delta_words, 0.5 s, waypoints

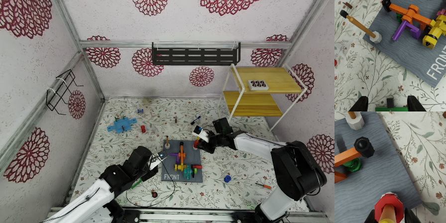R 169 765 412, -57 77 27, 45 2 89, 33. L -73 694 285, 35 75 56, 51 35 -79, 43. Camera 833, -1 76 65, 100 1 0

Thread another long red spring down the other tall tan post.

R left 8 up 14 away 2 tipaway 1 ccw 1 tipleft 3 open 6 L right 0 tipaway 0 close 1
